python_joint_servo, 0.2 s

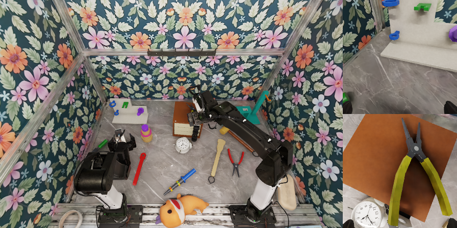R joints 34 105 101 -51 8 12, 409 -68 219, 54 19 -82, 33 -94 0, 92. L joints 0 93 14 65 -19 -2, 366 357 91, 92 32 -25, 31 -95 -6, 93. Camera -119 66 889, 64 1 -77, 0 -100 -1
right.servo_j([0.586, 1.824, 1.765, -0.898, 0.143, 0.203])
right.gripper.move(0.092)
left.servo_j([0.001, 1.624, 0.245, 1.126, -0.328, -0.036])
left.gripper.move(0.093)

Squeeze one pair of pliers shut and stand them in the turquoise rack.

right.servo_j([0.549, 1.809, 1.746, -0.895, 0.110, 0.160])
right.gripper.move(0.093)
